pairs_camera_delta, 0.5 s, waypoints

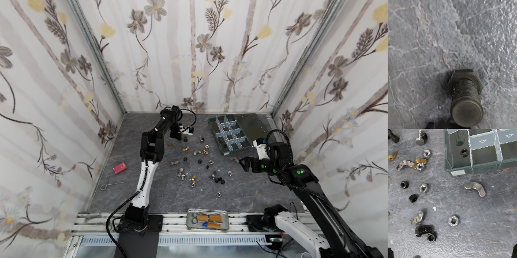R 270 155 758, -33 2 94, 94 1 33, 96. L -96 57 1072, 22 58 78, -9 81 -58, 23. Camera 884, 2 -63 -77

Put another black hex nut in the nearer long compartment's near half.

R: position x=+0 y=+0 z=+0 | L: position x=+0 y=-1 z=+0 rotation rx=+0.1 ry=+0.0 rz=+0.0 grip=-23
